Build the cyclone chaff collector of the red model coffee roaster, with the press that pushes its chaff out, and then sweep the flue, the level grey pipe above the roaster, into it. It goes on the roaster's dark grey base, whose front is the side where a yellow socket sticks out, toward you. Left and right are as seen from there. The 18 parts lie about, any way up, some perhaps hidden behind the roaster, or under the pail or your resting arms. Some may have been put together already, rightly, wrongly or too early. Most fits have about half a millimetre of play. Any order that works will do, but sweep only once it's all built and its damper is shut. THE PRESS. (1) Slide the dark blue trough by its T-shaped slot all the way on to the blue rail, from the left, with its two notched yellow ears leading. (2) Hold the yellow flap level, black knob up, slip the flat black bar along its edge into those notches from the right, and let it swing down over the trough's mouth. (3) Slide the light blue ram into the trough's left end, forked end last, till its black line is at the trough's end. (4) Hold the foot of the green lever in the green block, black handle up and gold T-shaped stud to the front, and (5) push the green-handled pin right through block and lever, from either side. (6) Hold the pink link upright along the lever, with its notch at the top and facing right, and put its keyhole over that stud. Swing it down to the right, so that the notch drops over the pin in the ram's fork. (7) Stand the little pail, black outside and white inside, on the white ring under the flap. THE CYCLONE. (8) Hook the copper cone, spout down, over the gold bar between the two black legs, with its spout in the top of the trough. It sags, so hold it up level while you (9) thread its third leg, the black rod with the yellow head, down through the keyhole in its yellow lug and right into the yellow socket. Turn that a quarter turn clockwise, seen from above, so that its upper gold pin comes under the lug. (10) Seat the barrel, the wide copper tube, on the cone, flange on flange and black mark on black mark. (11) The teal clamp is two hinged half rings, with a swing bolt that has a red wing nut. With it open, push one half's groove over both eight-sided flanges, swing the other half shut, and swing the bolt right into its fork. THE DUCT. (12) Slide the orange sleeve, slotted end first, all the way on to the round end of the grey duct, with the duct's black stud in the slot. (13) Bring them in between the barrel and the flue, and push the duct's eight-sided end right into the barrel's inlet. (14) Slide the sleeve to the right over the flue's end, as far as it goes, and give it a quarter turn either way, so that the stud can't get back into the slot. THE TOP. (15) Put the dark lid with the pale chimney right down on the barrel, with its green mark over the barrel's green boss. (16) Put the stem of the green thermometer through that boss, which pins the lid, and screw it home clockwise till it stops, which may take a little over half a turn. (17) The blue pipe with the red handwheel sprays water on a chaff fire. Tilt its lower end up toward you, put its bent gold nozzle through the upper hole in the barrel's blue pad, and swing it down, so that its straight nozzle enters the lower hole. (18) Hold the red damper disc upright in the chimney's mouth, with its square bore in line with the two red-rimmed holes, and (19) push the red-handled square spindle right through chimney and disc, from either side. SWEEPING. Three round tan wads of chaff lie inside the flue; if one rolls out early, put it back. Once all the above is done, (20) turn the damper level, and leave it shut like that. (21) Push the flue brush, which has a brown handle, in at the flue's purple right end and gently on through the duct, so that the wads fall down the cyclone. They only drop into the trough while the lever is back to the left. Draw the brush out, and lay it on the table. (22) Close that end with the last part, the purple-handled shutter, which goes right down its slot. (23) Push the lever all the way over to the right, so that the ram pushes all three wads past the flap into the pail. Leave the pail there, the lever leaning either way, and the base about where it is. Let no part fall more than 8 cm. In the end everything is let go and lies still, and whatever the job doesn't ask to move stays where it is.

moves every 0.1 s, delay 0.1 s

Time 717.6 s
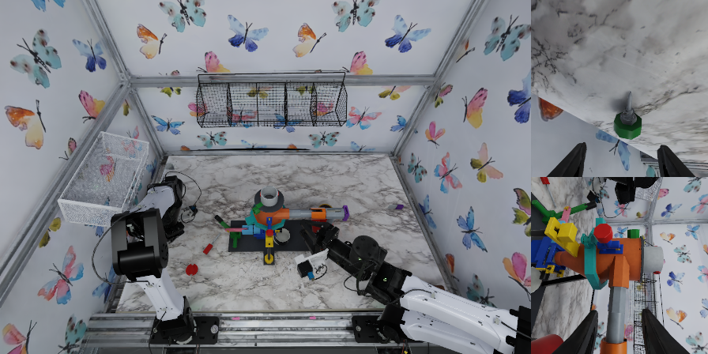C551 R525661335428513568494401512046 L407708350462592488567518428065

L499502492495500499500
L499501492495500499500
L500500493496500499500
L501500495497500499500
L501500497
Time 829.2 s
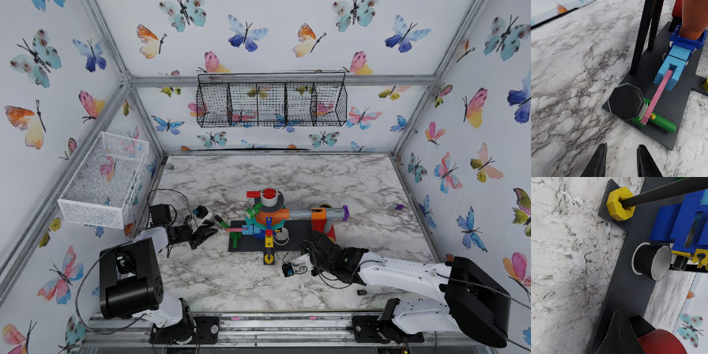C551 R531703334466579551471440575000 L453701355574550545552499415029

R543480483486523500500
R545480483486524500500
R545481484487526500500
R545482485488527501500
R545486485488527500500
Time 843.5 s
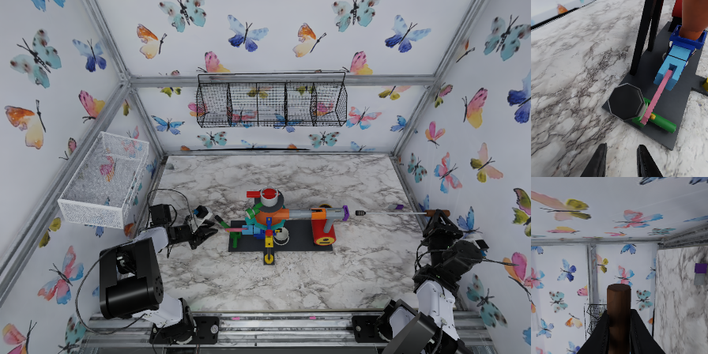C551 R630665350531503595498600497020 L453701355574550545552499415029

R491493499503500499490
R492495499
R491496499
R493496499
R496497498
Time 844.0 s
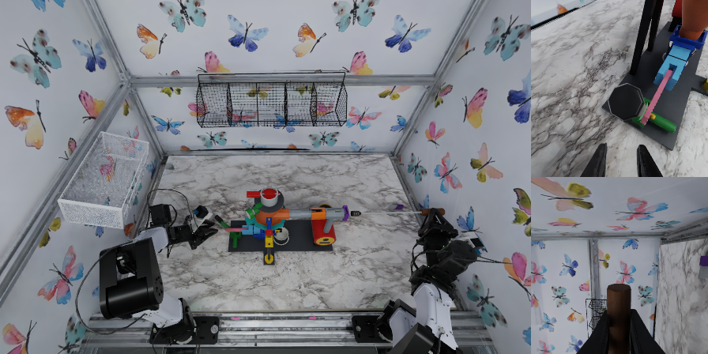C551 R627663350530501595499600499020 L453701355574550545552499415029

R499499498
R499498499
R499498499
R499497499
R499497499
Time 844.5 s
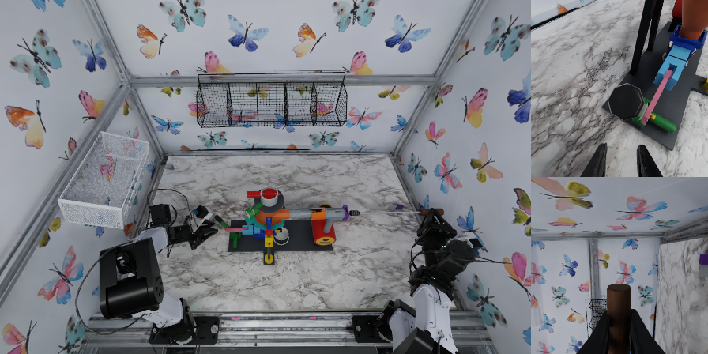C551 R626663350531502595499600498020 L453701355574550545552499415029

R499497499
R499497500
hold
hold
hold
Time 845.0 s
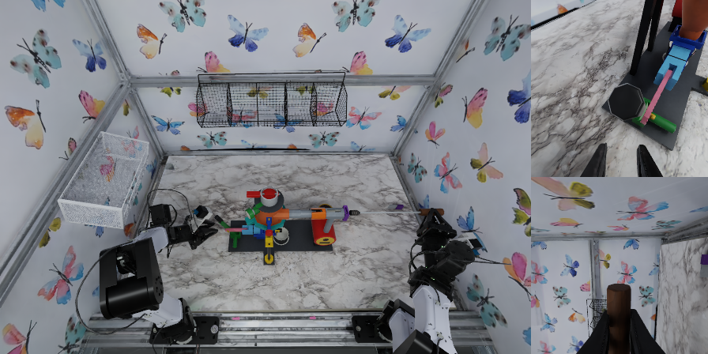C551 R626663350531501595499600499020 L453701355574550545552499415029

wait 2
R499500500
R498500500
R497500500
R497498499
R497498499
R498499499501500499490
R498502500
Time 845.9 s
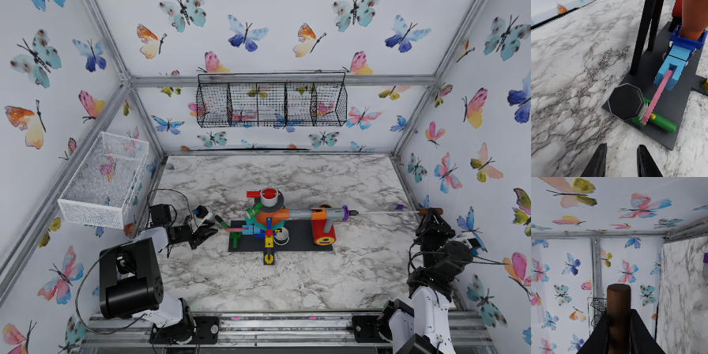C551 R625662350531500595500600500020 L453701355574550545552499415029

R498502500
R498499500
R499498500
R499499499
R498499500
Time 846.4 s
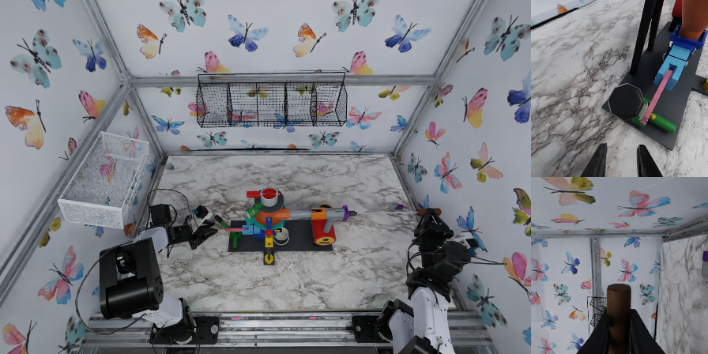C551 R624663350530500595500600500020 L453701355574550545552499415029

R498499500
hold
hold
hold
hold
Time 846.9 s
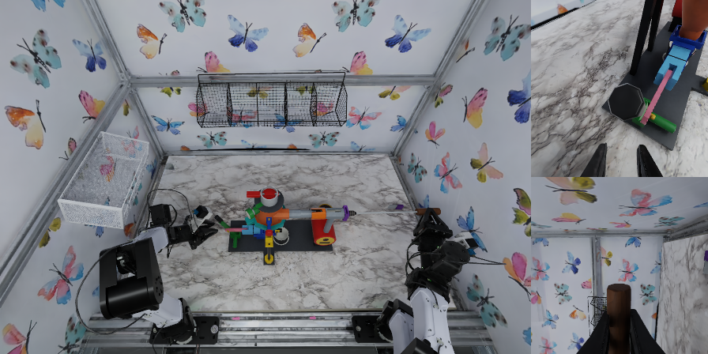C551 R623663350530499595500600501020 L453701355574550545552499415029

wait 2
R499502500
R499502500
R498502499
R499502499
R498502499
R498503500
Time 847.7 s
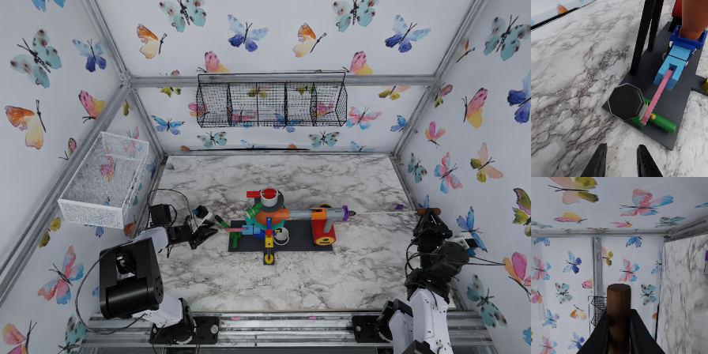C551 R623662349531499595501600501020 L453701355574550545552499415029

R498503500
R498503500
R498503500
R497503501
R497503501
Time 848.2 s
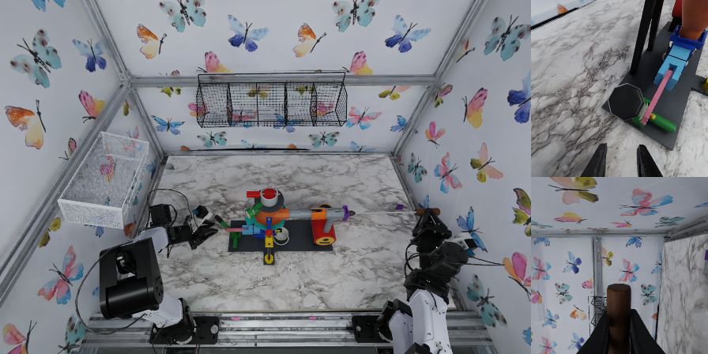C551 R622662349531499595500600501020 L453701355574550545552499415029

R499503500498500501490
R501503499
R499504499498502501490
R497504499498502501490
R494504499
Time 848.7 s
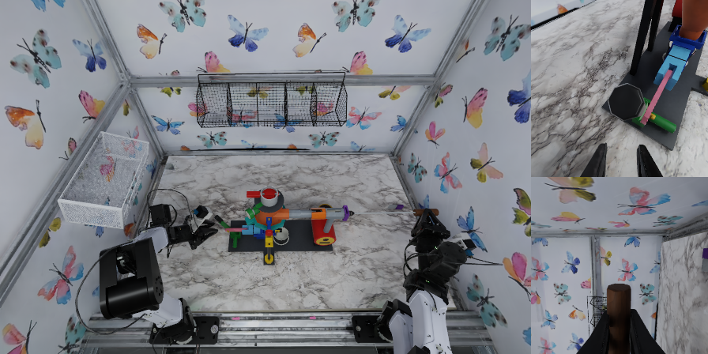C551 R621663349531500595500600500020 L453701355574550545552499415029

R495504499
R495505499
R495505499498502500490
R495504499498502500490
R496504499498502500490
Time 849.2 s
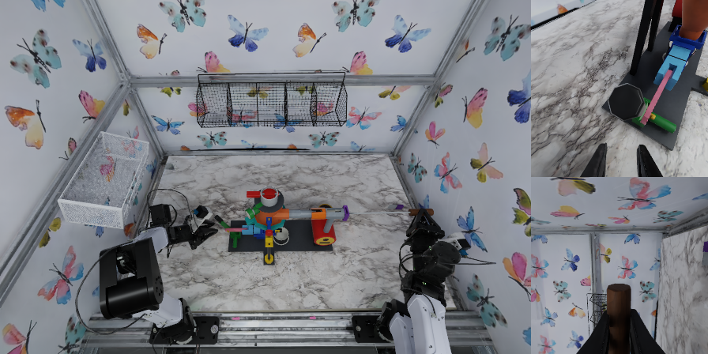C551 R618663349531500595500600500020 L453701355574550545552499415029

R496504499498502500490
R495503499
R494504499
R494503499
R495503499
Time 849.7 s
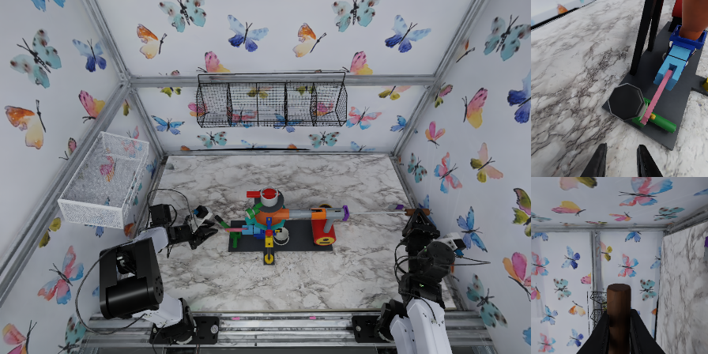C551 R614662349531500595500600500020 L453701355574550545552499415029

R495503499
R495503499
R494503499
R494503499499503500490
R494503499
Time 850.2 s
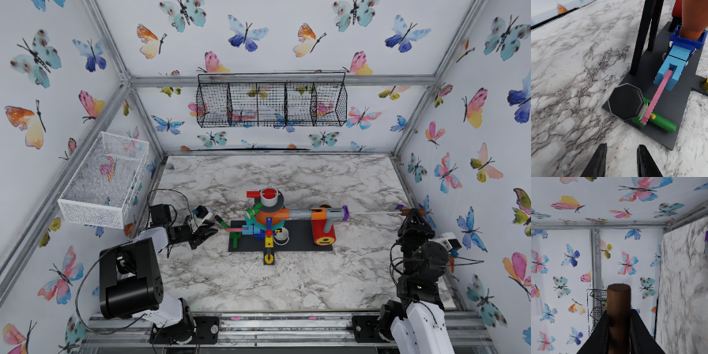C551 R611662349531500595500600500020 L453701355574550545552499415029

R495503499
R497502498499503500490
R497502498499503500490
R497502498
R496502498
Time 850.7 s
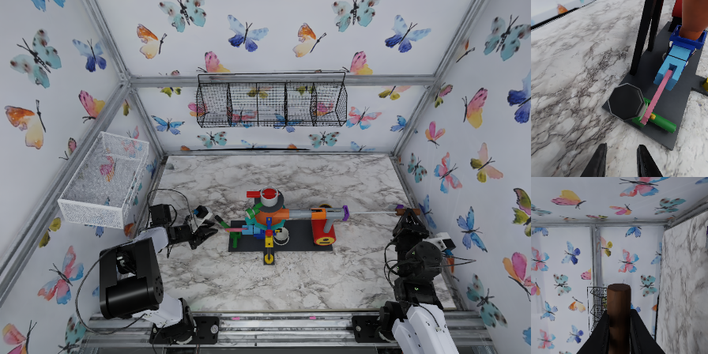C551 R607662349531499595500600501020 L453701355574550545552499415029

R496502498
R495502498
R495502499
R496501499500503500490
R496501499
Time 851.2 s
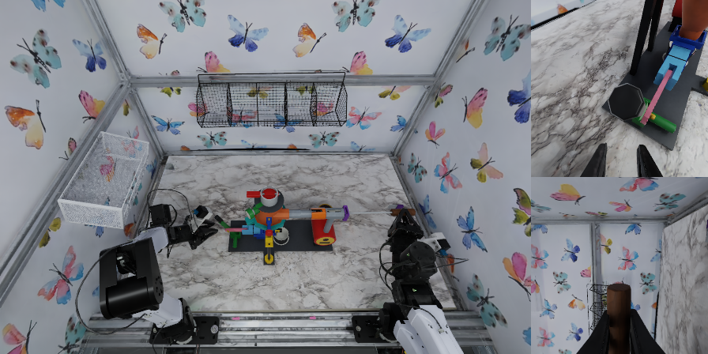C551 R603662349531500595500600500020 L453701355574550545552499415029

R496501499
R496500499
R496499499
R496499500
R496499500501502500490
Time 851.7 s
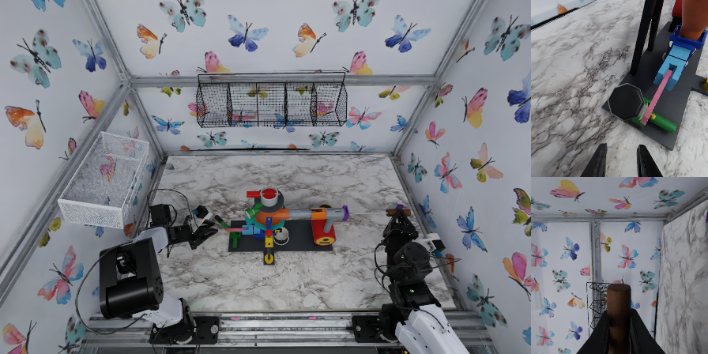C551 R600663349532500595500600500020 L453701355574550545552499415029

R495499500
R495498500
R494498500
R495498500
R495498500
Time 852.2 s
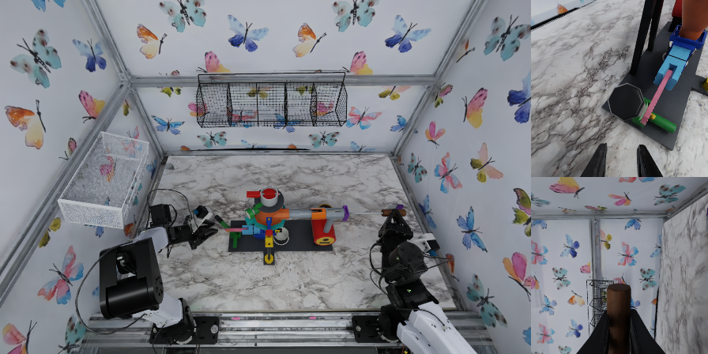C551 R596663349531500595500600500020 L453701355574550545552499415029

R495497500
R495497500502502501490
R495497500
R495497500
R494497500
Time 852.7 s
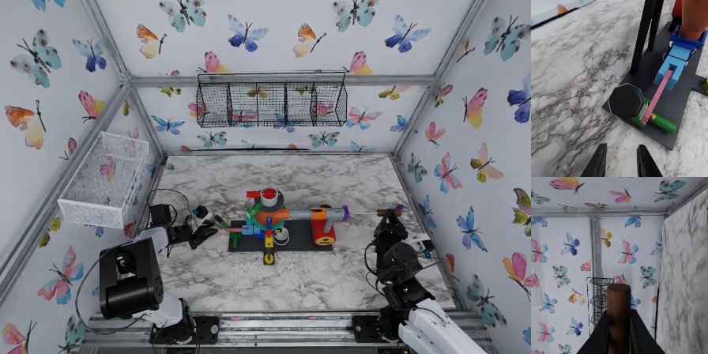C551 R593663349531499595500600501020 L453701355574550545552499415029

R494497500
R494496500
R495496500
R494496500
R494495500
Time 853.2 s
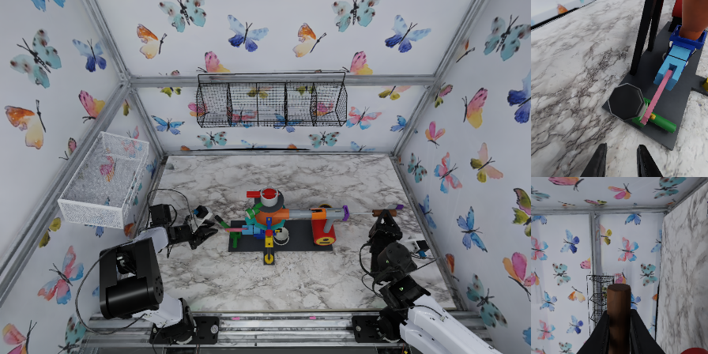C551 R589663348531499595500600501020 L453701355574550545552499415029

R494495500
R494494500
R493494501
R493494501
R493493501501501501490
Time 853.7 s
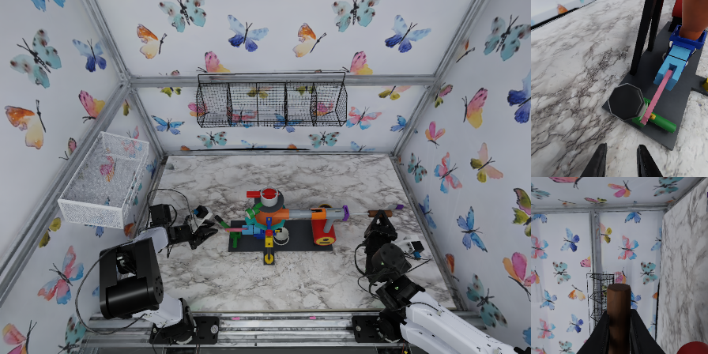C551 R586664348532499595499600501020 L453701355574550545552499415029

R492493501
R492493501
R491493502
R491492502
R490492502
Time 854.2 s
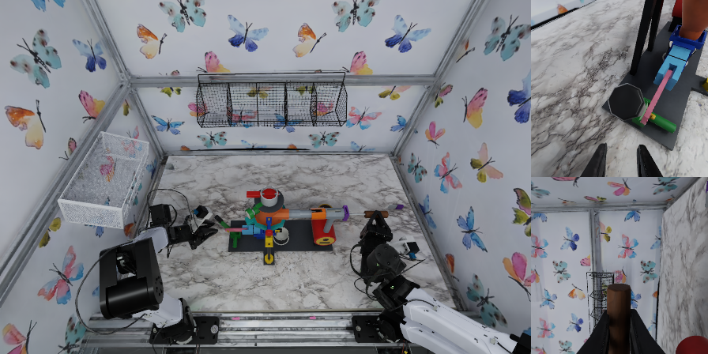C551 R583664348532499595499600501020 L453701355574550545552499415029

R493492502
R497492502
R499492502
R499492502
R499492502
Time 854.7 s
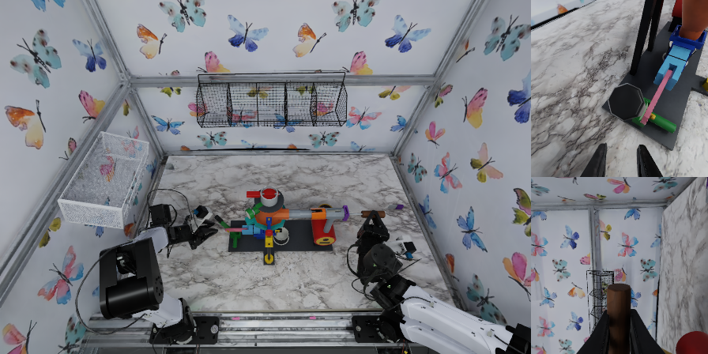C551 R581664348532499595499600501020 L453701355574550545552499415029

R499492502
R499493502
R499496502
R500497501
R500498501
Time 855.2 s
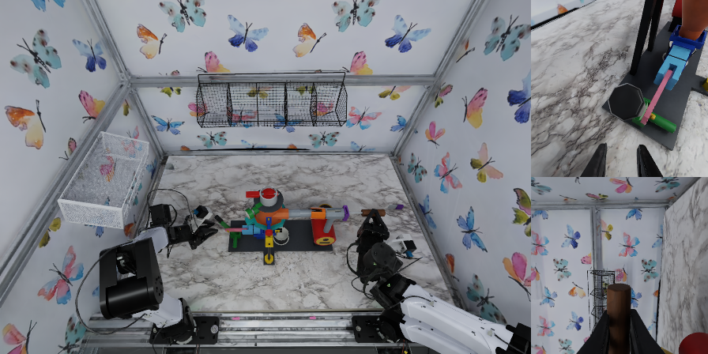C551 R581662348532499595500600501020 L453701355574550545552499415029

R500498500
R500498500
R500498500
R501498500
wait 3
R496499500
R494499500
R492498500501500502490
R493499499
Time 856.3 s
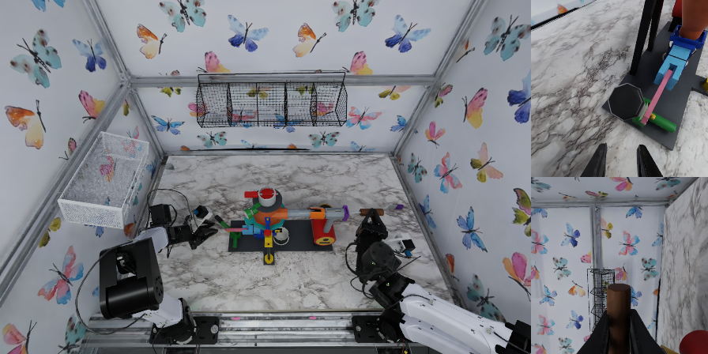C551 R580662349531499595500600501020 L453701355574550545552499415029

R493499499
R493499499
R493499499
R494499498
R498499498501501500490
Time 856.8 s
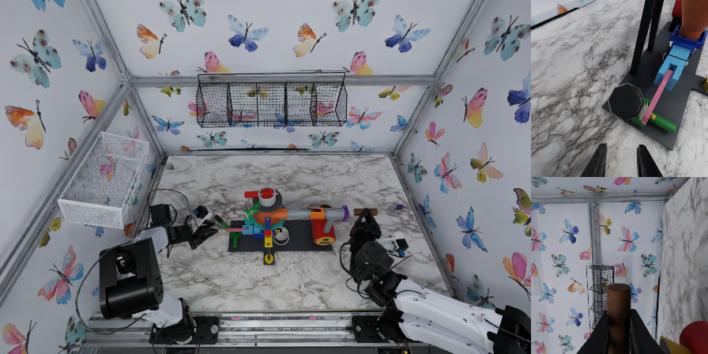C551 R575663349531500595499600500020 L453701355574550545552499415029

R497499499
R495499499
R495500499
R495500499500500500490
R495500499
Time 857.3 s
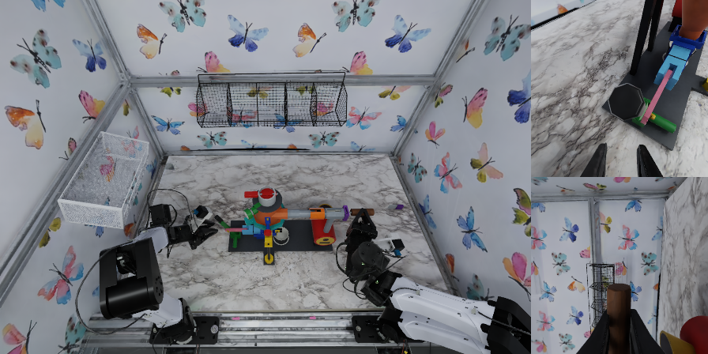C551 R573663349531500595499600501020 L453701355574550545552499415029

R496500499
R496500499
R496501499500499499490
R497501499
R497501499
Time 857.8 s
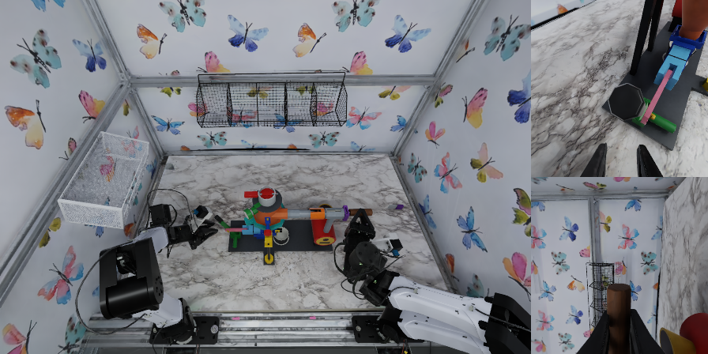C551 R572663349531500595499600500020 L453701355574550545552499415029

R498501499
hold
hold
hold
R498501500
R498501500500499498490
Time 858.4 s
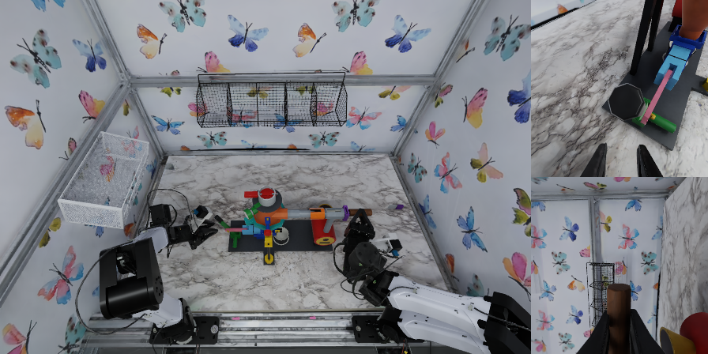C551 R571663349531500595499600501020 L453701355574550545552499415029

R498501500
R498502500
R498502500499500498490
R499503499
R501503499
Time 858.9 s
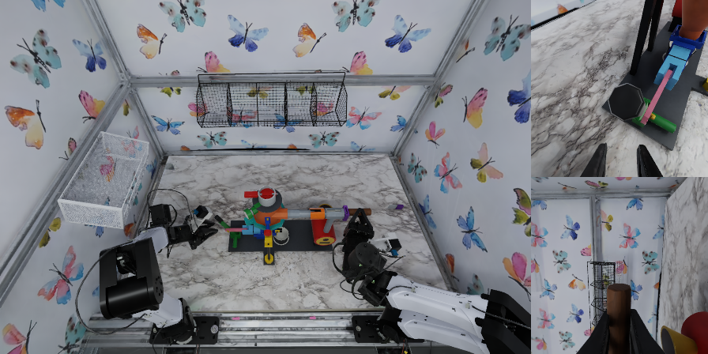C551 R571662349531499595500600501020 L453701355574550545552499415029

R502503500
R504503500
R506503500499500497490
R508503500499500497490
R510504500
R511505500
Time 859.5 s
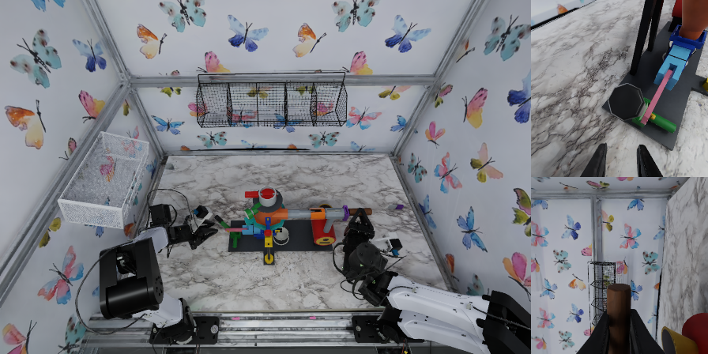C551 R571662349531498595501600501020 L453701355574550545552499415029

R511506500
R508506500
R506506499
R505507499
R505508499
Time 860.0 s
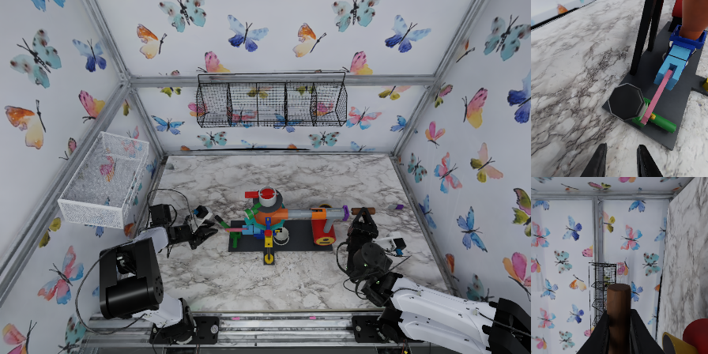C551 R573661349530498595502600502020 L453701355574550545552499415029

R504508500
R504507500
R503507500
R502506500
R501505500
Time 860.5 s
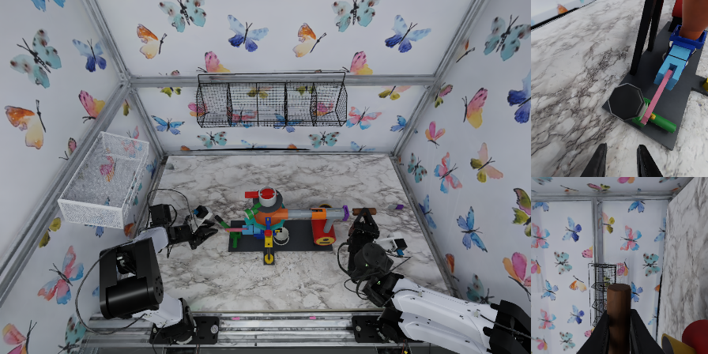C551 R574662349530498595501600502020 L453701355574550545552499415029

R501504500
R500503500
R500503500
R500503500
R500502500
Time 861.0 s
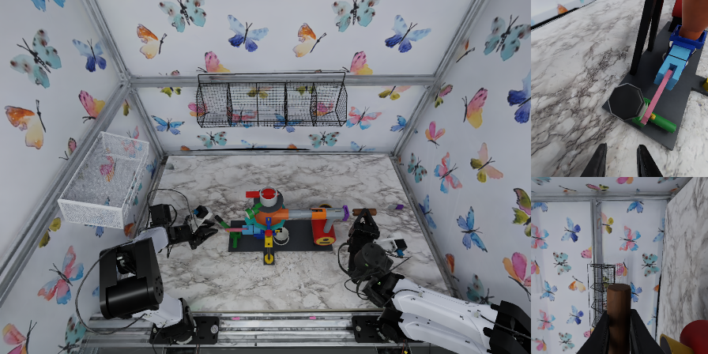C551 R574662349531498595501600501020 L453701355574550545552499415029

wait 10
R501504500498499498490
R503507501496498497490
R505507501496498497490
R505507501497498498490
R505507501497498498490
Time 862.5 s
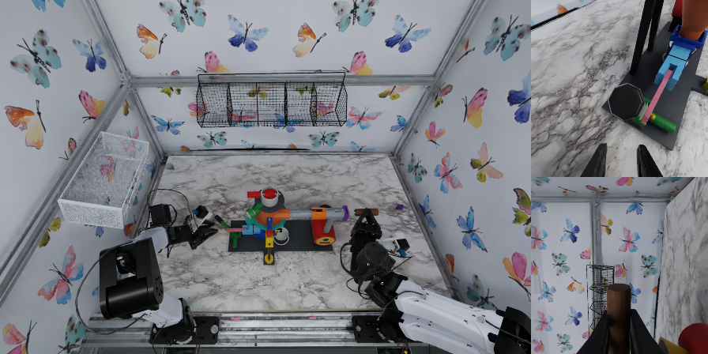C551 R576662349531499595502600500020 L453701355574550545552499415029

R506507501497497498490
R507506501497498498490
R507506501497497498490
R506506502498497498490
R506505502498497499490
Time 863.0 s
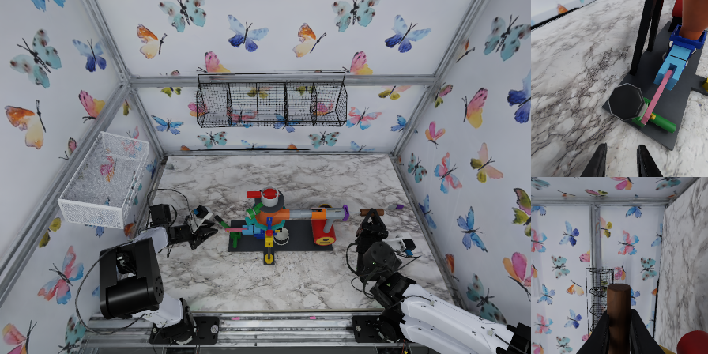C551 R581662349531500595502600500020 L453701355574550545552499415029

R505506502498497499490
R505506501498497499490
R506506501498497499490
R506505501498496499490
R507505502498496499490
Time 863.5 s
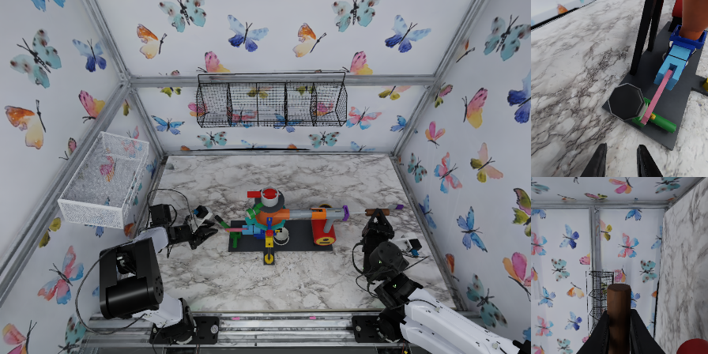C551 R585663349531500595501600500020 L453701355574550545552499415029

R506505502498496499490
R506505502498496499490
R506505502498496499490
R506505502498496499490
R506505502498496499490
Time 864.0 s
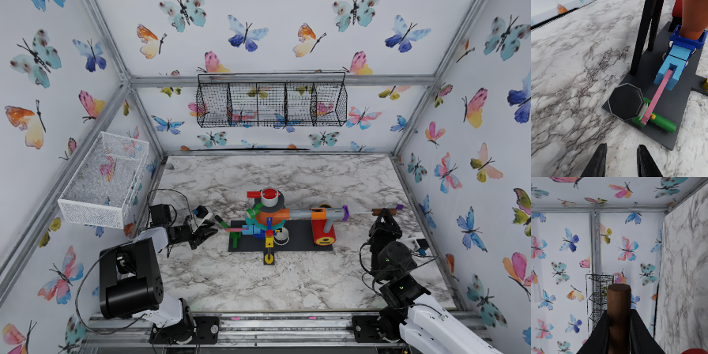C551 R590663349530500595501600500020 L453701355574550545552499415029

R507504501498496499490
R508503501499497499490
R506503500
R504503501499498500490
R503502501
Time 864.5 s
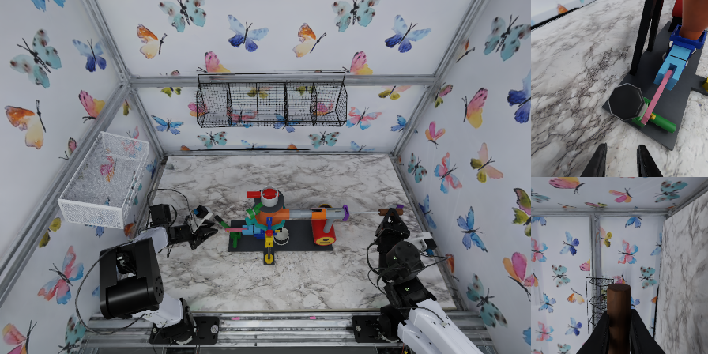C551 R595663349531500595501600500020 L453701355574550545552499415029

R503502501
R504502500
R504501500
R503501501
R503500501
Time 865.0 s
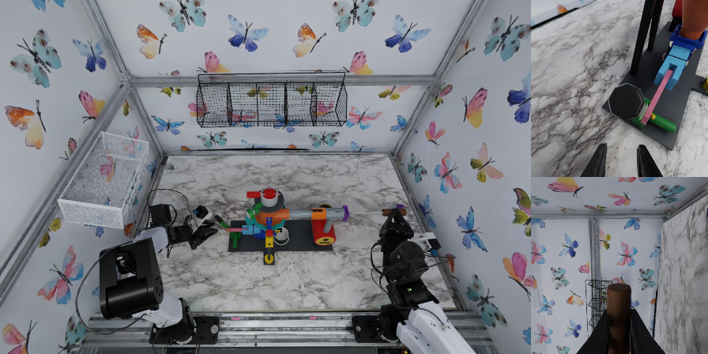C551 R598663349530500595501600499020 L453701355574550545552499415029

R504500501
R504500500
R504500500
R504500500
R504500501
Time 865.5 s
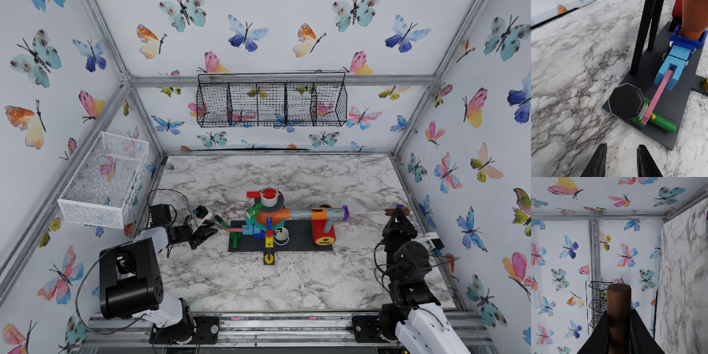C551 R600663349530500595500600499020 L453701355574550545552499415029

R504500501
R503499501500497499490
R502499501501497499490
R503498501501496499490
R504498501501496499490
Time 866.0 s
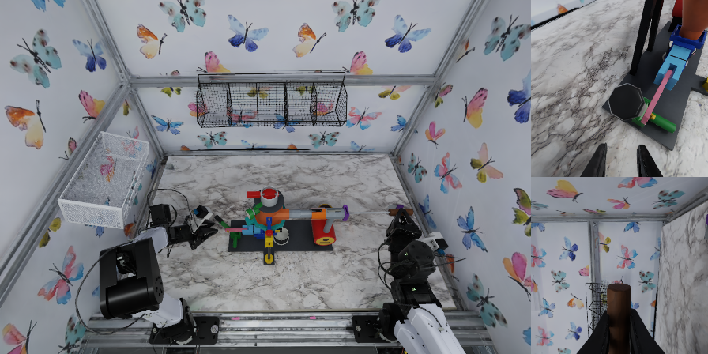C551 R603663349530501595500600499020 L453701355574550545552499415029

R505497502501496499490
R505496502502496498490
R506496502502496498490
R506495502502496498490
R506494502502495498490
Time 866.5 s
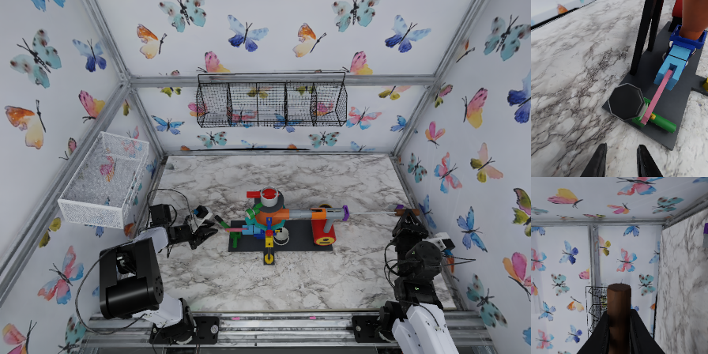C551 R608663349530501595500600499020 L453701355574550545552499415029

R506494502503495498490
R506493503503496498490
R505491503503496497490
R505490503503496497490
R507489502504496496490
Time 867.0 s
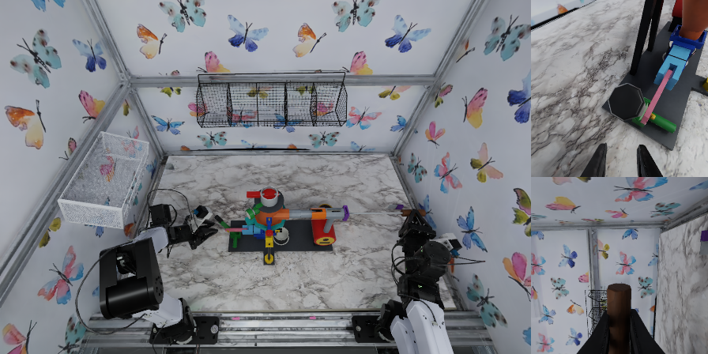C551 R613664349530502595499600499020 L453701355574550545552499415029

R508488502504497495490
R508487502504497495490
R508486502504497495490
R508485502504497494490
R509484502504498494490
